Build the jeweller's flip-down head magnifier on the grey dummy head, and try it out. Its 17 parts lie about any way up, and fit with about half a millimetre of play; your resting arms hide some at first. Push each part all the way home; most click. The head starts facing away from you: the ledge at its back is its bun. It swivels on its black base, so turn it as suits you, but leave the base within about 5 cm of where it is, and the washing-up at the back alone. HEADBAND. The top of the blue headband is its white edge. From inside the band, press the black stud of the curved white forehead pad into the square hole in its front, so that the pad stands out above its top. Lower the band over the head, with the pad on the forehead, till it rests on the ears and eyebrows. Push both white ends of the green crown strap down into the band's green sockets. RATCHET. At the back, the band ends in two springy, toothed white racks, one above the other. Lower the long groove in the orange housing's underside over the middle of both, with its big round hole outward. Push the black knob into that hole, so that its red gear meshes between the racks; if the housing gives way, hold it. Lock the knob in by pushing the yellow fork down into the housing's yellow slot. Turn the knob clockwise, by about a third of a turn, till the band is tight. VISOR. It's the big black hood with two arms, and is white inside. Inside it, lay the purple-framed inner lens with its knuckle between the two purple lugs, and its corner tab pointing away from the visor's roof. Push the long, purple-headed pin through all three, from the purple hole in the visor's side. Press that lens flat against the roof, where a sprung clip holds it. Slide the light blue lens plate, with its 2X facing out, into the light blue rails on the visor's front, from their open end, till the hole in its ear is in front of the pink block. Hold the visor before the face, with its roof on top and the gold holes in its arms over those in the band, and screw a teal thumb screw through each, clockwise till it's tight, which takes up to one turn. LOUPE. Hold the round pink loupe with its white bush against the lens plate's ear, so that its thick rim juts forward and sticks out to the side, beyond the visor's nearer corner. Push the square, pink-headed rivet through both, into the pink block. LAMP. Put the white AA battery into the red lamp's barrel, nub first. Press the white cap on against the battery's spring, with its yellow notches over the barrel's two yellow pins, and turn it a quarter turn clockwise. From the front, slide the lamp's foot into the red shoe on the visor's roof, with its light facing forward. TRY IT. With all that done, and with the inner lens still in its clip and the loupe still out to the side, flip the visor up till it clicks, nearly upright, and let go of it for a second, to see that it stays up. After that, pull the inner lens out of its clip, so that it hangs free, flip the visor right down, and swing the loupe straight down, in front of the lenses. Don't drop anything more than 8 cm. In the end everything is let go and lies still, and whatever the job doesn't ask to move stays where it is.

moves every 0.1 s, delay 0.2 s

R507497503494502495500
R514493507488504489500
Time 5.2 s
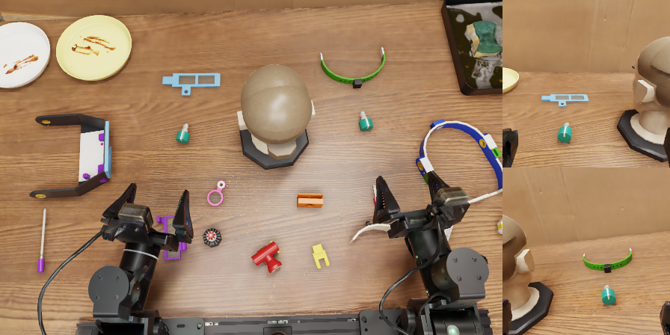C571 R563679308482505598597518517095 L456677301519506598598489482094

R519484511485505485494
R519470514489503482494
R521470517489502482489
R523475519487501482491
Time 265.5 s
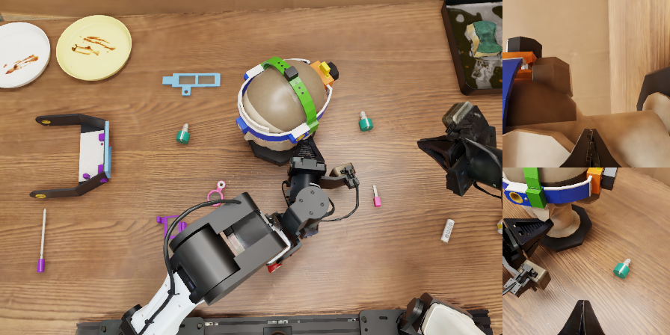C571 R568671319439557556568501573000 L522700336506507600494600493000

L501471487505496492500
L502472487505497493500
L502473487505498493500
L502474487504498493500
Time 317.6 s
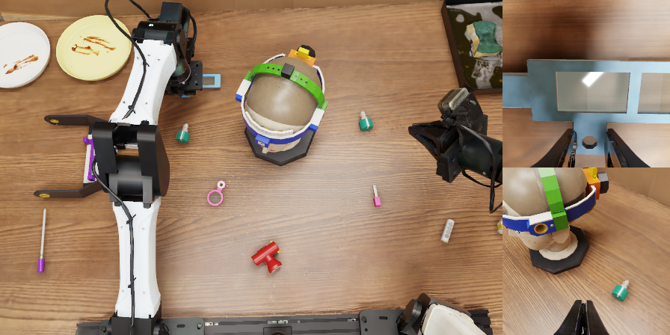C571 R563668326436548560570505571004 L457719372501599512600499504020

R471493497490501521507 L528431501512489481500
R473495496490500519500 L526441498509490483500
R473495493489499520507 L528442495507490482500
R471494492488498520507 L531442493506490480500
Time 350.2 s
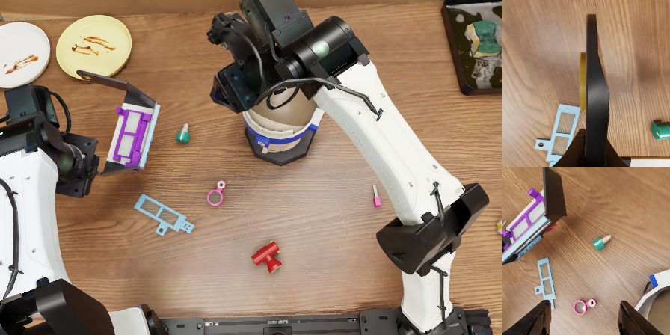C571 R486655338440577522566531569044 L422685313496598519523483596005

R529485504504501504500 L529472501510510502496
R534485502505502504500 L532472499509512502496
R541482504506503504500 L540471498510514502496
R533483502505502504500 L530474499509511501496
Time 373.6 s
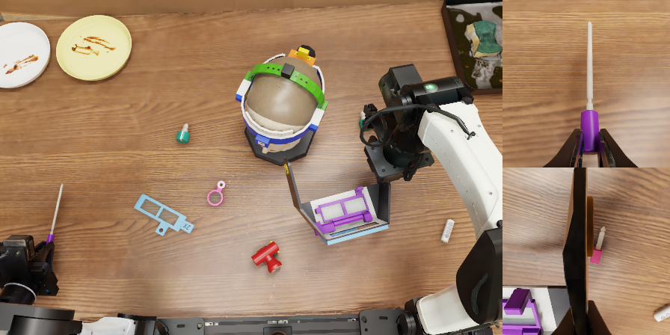C571 R560696312498599490596505527005 L394710284506554584600495496011

R532505505493490507496 L532486522497509497490
R523507504494491506496 L524489515498506498490
R510508501496493504496 L527491513497505497490
R500508498496495503496 L532492512496506497490
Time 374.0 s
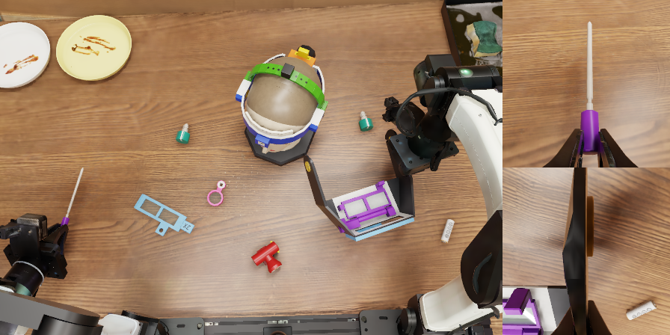C571 R569695315494599487594510533005 L402706291517555581599492485011

R498508498496497503496 L540491515496508496490
R498508498496498502496 L530494509496506497490
R498508498496499502496 L531495506496505496490
R498507498496500501496 L535495505495506496490
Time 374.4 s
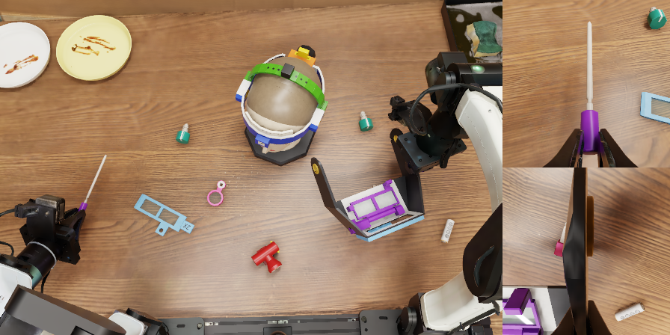C571 R571695315493599487592512537005 L412703298527556578596489475011

R499504498 L542492506496508497490
R499502499 L532495503496506497490
L532496500496505497490
L536496499495506497490
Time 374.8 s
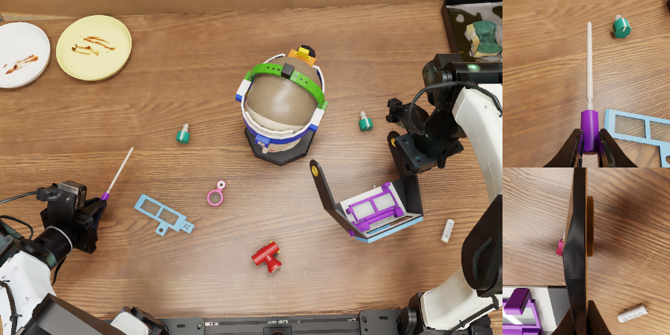C571 R571697315492598484592514538005 L421700301535557574593486466011

L542493499495508497490
L531496497496505498490
L530498494496505497490
L535498491495506497490
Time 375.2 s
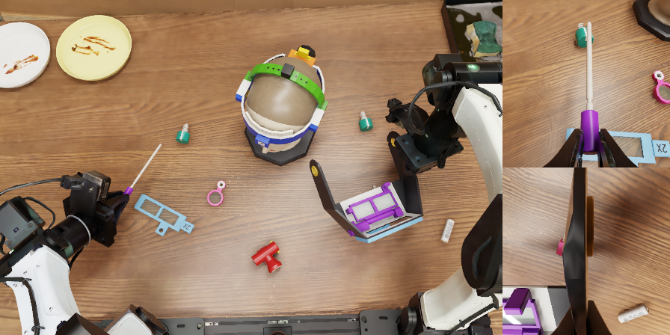C571 R571697315491598483592514538005 L435697304546558567588482456011

L542496490495509497490
L531498492496506499490
L529499489495505499490
L533500485494506498490
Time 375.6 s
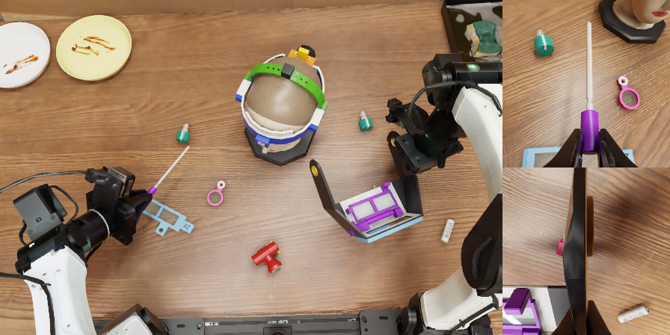C571 R571697315491598483592514537005 L447694303554558560582478447011

L539497482495508498490
L528499486496505499490
L526500483495505499490
L529501479494506498490
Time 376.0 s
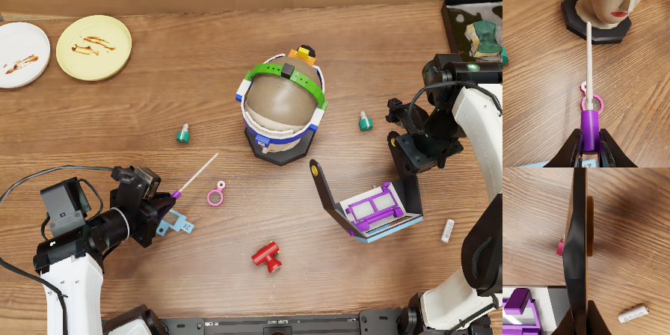C571 R571697315491598483592514537005 L459692300562559552575475439011

L534500475494508498490
L524501481496505499490
L522502479495505499490
L524503474494506499490
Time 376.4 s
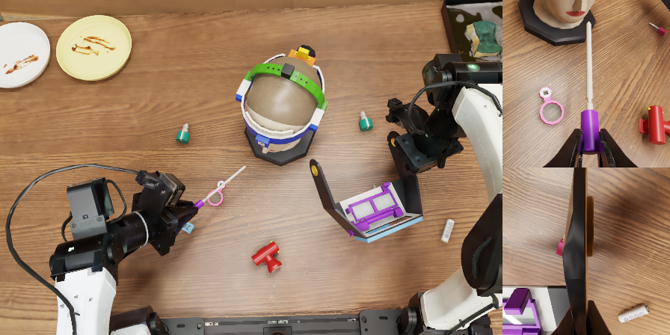C571 R571697315491598483592514537005 L468690296568559544568472432011

L529501469494508499490
L520502476495505500490
L517503475495505500490
L518504470494506500490
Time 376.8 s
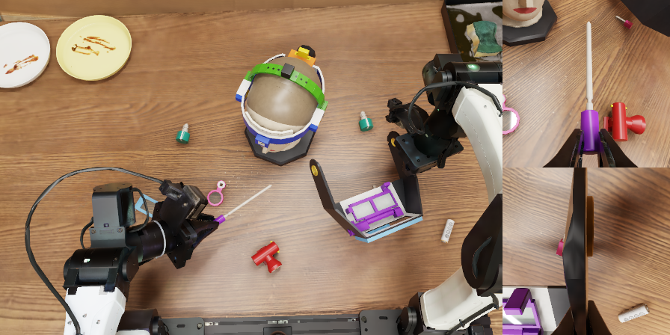C571 R571697315491598483592514537005 L479688287575558533558468425011

L522503464494508500490
L514504474495505500490
L515506475494504500490
L519507473494505500490
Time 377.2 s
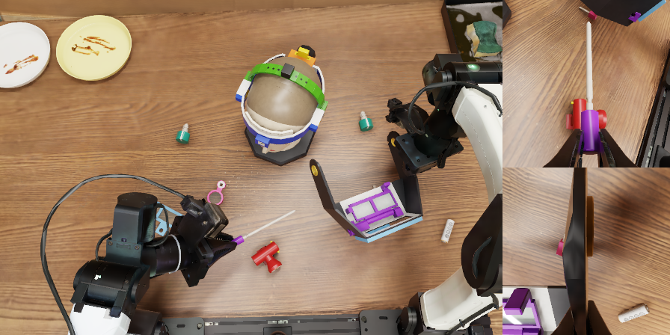C571 R571697315491598483592514537005 L487686278579557522548464420011

L522506471494507500490
L511507483495501501490
L511508498496497502490
L513510508498495502490
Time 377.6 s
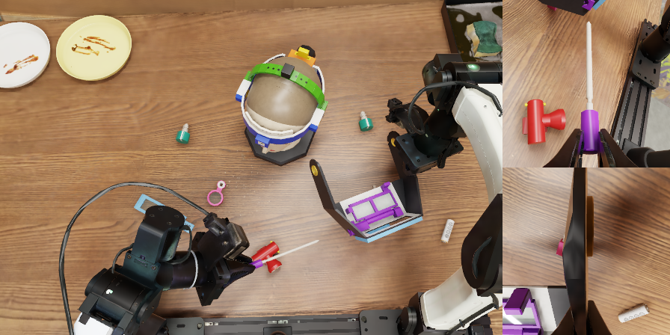C571 R571697315491598483592514537005 L495685268582556509537460416011

L514513509498495503490
L509515508497495504490
L506513507498495504490
L505511507499495503490
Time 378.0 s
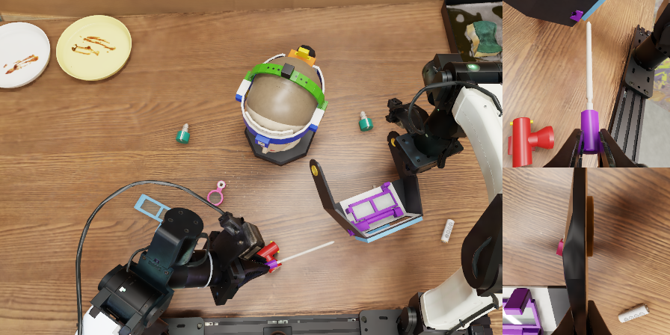C571 R571697315491598483592514537005 L501685269583555508535459416011

L504509506500496503490
L503509506500496503490
L503508506500496502490
L504506507501496502490
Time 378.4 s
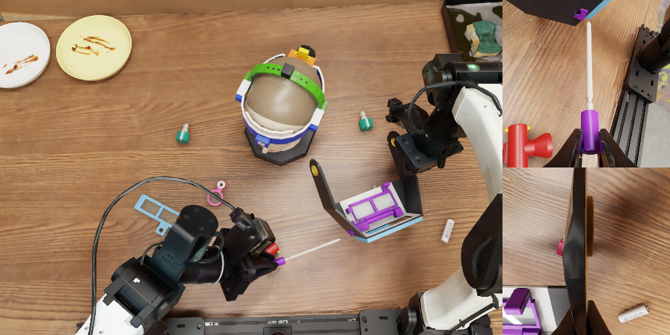C571 R571697315491598483592514537005 L505687270582557508537457418011

L502506505501497502490
L499506504501497502490
L498503505502497501490
L497503504502497501490
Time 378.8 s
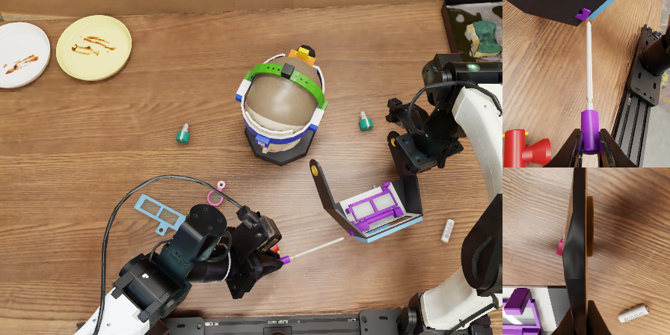C571 R571697315491598483592514537005 L507688271582557507538456419011

L497503504502497501490
L497503504502498501490
L497503502502498501490
L497503501
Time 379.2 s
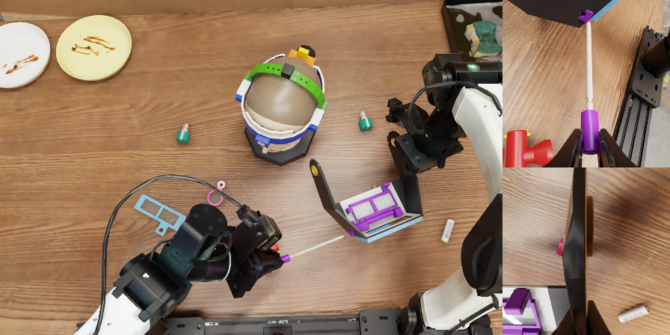C571 R571697315491598483592514537005 L507688272581558508539457419011

L498502501
hold
hold
hold
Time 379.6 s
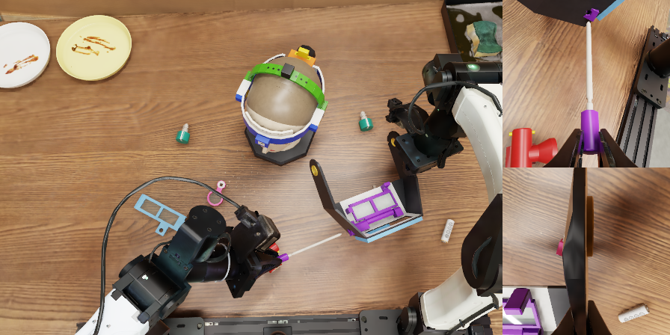C571 R571697315491598483592514537005 L506689272581558510541458419011

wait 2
L503499501
L505499502500501499490
L507500502
L507502501
L505502500
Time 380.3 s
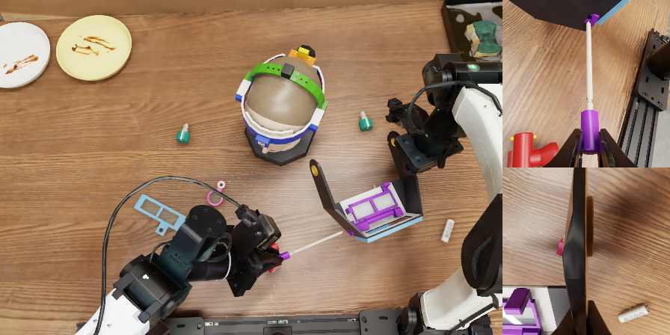C571 R571697315491598483592514537005 L507689273581557511540459418011

L503501500
hold
hold
hold
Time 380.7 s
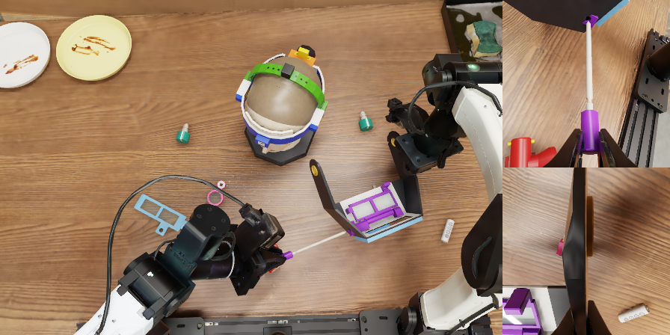C571 R571697315491598483592514537005 L508689273581557511540458418011

hold
hold
L501498501
L501498501
L501497501
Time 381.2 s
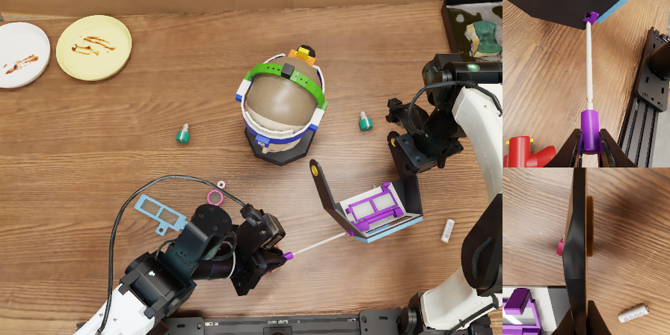C571 R571697315491598483592514537005 L508690273581558510540458419011

L501497501
L501497501
L501497501
L501497501
L501497501
L501497501
L501497501
L501497501
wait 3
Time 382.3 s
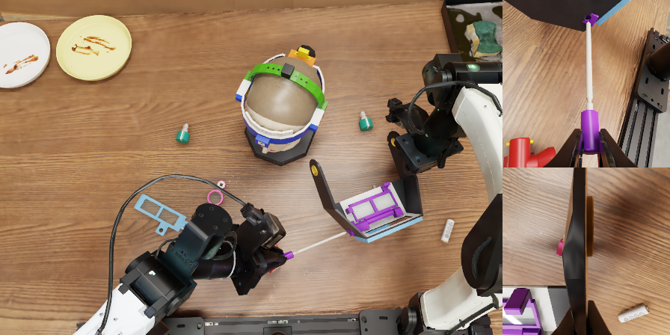C571 R571697315491598483592514537005 L508689273581558510540458419011

hold
L502500500
L503501501
L503500502
L501500502
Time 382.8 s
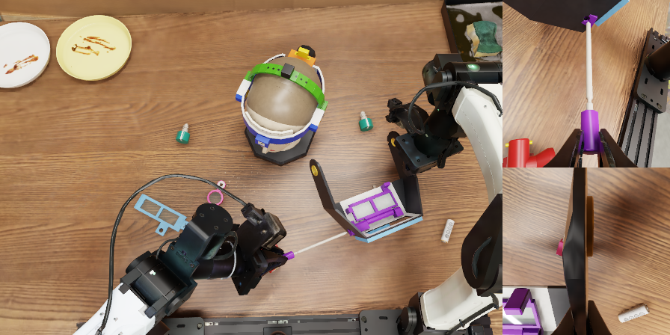C571 R571697315491598483592514537005 L509689273581558510540458418011

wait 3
L497499500
L495499499
L494498499
L495499499
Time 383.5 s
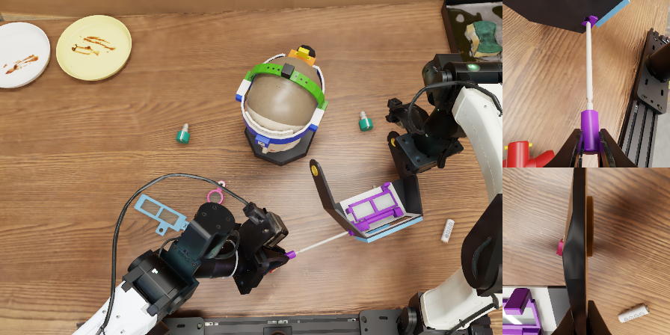C571 R571697315491598483592514537005 L509689273581558510540458418011

L497499499
L497500499
L497500499
L497500499
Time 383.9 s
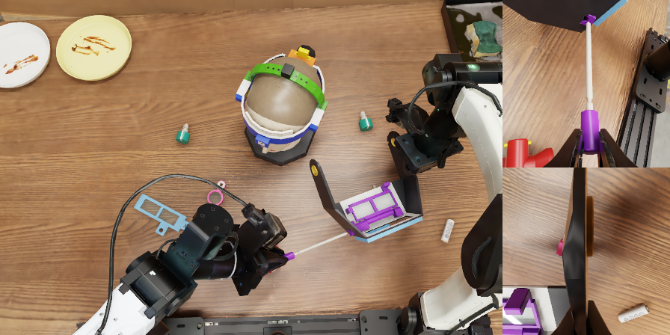C571 R571697315491598483592514537005 L509689273581558510540458418011

L498500500
hold
hold
hold
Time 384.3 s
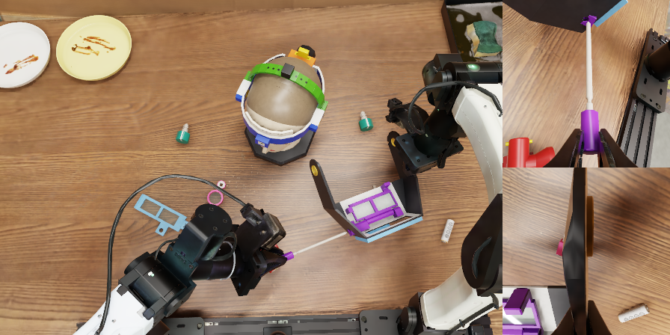C571 R571697315491598483592514537005 L508689273581558510540458419011

hold
hold
hold
hold
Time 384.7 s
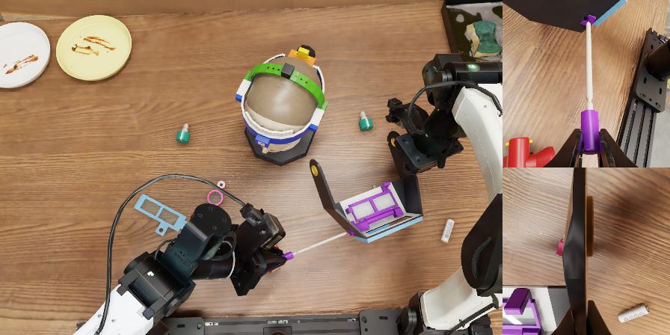C571 R571697315491598483592514537005 L508689273581557510539458418011

hold
L499502500500499501490
L498503501
L499502502
L499503501
L499503501
L499503501
L499503501
L499503501
L499503501
L499503501
L499503501
L499503501
L499503500
L499502500
L499502500
L500502499
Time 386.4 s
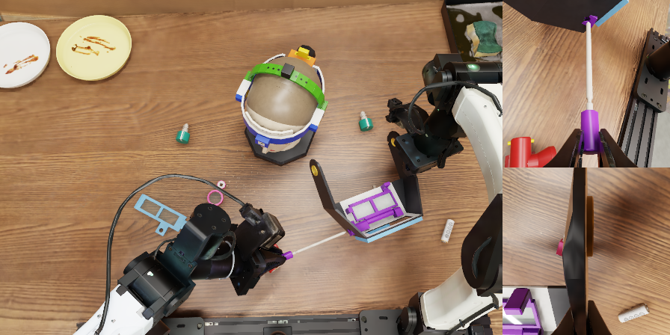C571 R571697315491598483592514537005 L508689273581558510540458418011

L500502499
L500502499
hold
hold
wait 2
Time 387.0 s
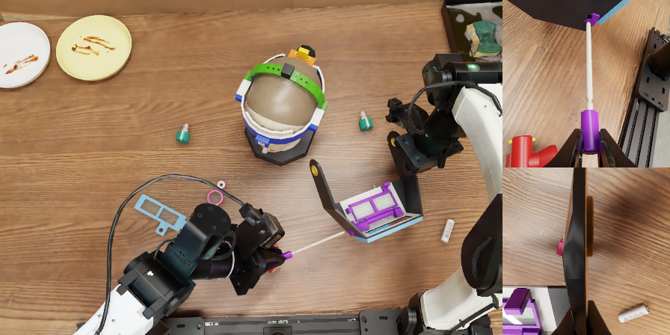C571 R571697315491598483592514537005 L508689273581558510541458419011

hold
L502500500
L503500501
L504500502
L505500502
L504499501
L503499499
L503498498
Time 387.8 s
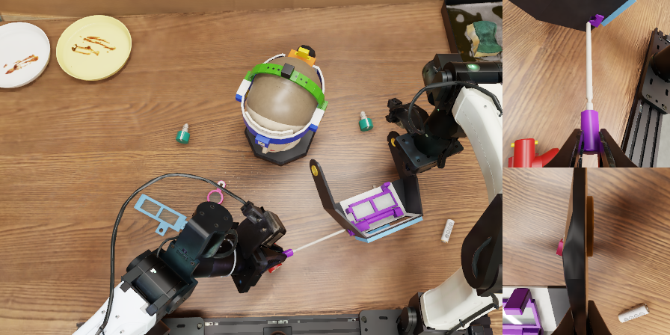C571 R571697315491598483592514537005 L508690274580558511541459419011

L503497498
L502498498
L502498499
L502498499
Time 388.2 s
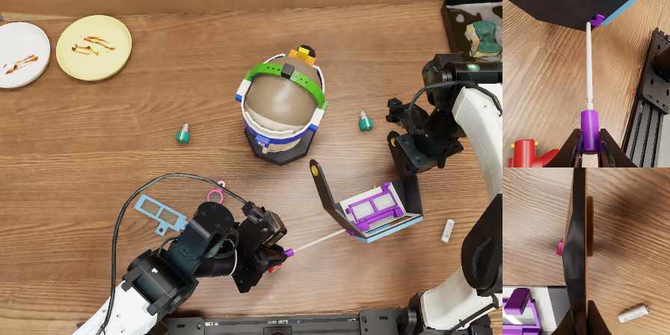C571 R571697315491598483592514537005 L509690274580559511541459419011

L502498499
L501498500
hold
hold
